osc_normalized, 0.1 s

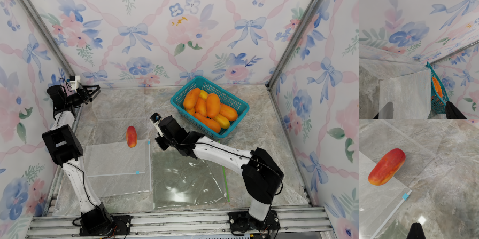R 342 79 151, 56 50 -66, 67 -74 1, 0. L 610 408 163, 58 -81 -2, -39 -30 87, 60. Camera -85 -2 918, 55 -1 -84, -3 -100 -1

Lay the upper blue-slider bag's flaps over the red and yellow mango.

[0.000, 0.000, 0.000, 0.000, 0.000, 0.000, 1.00, -0.074, -0.009, 0.029, 0.060, -0.085, 0.000, -0.19]
